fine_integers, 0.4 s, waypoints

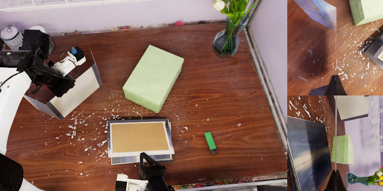R 160 10 111, 87 37 -32, 38 -10 92, 2. L 377 249 191, 25 -24 -94, -68 -73 0, 1. Camera 9 -6 874, 43 2 -90, 1 -100 -2
16039,991,11077,14275,16765,14158,161,37661,24922,19146,27646,-10913,4936,142

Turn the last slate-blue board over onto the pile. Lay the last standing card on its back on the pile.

16392,1162,8742,13037,16785,13151,0,37643,24856,19124,27591,-11086,4920,0
